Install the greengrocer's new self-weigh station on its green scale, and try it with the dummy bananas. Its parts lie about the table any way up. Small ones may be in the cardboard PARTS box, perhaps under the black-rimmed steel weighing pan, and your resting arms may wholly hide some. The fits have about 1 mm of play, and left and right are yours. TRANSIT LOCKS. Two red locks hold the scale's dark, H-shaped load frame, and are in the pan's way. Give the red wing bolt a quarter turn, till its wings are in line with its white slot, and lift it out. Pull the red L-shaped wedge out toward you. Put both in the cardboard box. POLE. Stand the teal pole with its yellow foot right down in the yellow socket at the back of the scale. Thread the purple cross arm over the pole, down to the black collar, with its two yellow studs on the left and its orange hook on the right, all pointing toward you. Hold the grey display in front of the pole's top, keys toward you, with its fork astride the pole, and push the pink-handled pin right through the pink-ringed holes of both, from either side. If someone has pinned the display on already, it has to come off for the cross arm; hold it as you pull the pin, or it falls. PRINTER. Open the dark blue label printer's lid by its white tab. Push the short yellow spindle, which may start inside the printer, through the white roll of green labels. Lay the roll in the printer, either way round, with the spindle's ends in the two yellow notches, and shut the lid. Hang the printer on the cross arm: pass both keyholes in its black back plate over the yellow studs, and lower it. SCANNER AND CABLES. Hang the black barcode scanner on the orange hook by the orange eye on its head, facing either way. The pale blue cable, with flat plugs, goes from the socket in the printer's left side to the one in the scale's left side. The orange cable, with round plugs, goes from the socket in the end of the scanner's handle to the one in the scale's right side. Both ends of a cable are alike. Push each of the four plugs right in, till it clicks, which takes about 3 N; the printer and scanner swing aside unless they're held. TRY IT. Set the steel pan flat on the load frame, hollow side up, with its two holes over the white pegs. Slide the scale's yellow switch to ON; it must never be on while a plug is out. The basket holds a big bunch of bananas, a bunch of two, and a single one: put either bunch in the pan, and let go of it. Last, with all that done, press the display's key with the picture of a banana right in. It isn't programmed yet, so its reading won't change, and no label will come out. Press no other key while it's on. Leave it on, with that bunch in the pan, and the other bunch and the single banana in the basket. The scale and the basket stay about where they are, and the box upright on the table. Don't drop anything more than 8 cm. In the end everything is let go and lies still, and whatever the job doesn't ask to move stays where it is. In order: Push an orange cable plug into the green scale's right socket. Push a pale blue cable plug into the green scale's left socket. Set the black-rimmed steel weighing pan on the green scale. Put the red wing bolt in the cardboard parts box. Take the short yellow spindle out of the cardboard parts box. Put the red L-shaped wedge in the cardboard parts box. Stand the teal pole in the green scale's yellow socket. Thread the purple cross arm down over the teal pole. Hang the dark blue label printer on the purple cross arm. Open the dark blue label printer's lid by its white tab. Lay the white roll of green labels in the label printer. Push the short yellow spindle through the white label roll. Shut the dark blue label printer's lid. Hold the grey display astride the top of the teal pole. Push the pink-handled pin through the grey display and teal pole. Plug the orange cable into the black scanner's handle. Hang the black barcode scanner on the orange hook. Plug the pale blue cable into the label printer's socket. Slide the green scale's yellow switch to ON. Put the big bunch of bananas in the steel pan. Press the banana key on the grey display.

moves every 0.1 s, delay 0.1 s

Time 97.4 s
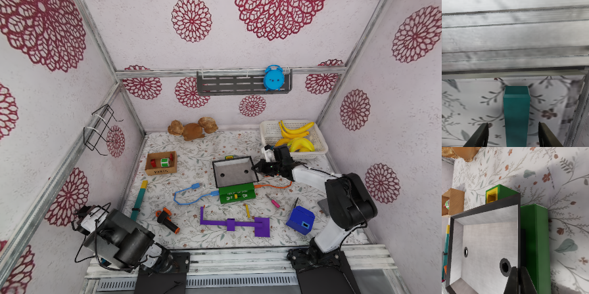C549 R540691381437565542575565512002 L393711303502600502400502505050

L496512504
L496512504
R499498501 L496511503
R499498501 L496508503
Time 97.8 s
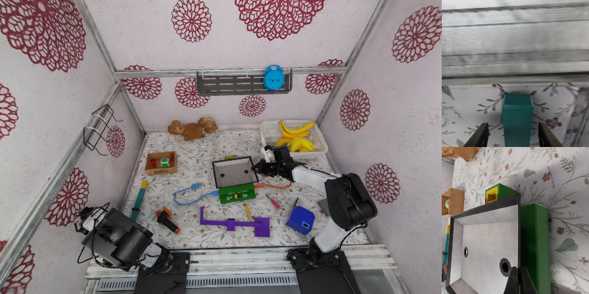C549 R539692381436565542575566512002 L393714303501600502400501505050

L496506503
L497504503
L498504502
L498504502
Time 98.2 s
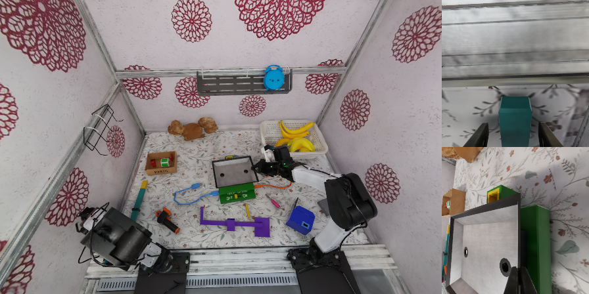C549 R539691381436564543574566513002 L393714303501600502400501505050

L498504502
L498503502
L499501501
hold
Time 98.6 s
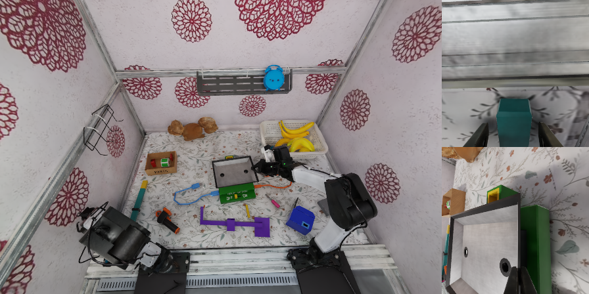C549 R539691381436564543574566513002 L393715304501600502400501504050

hold
hold
hold
L499500499499500501460
L499500499499500501460
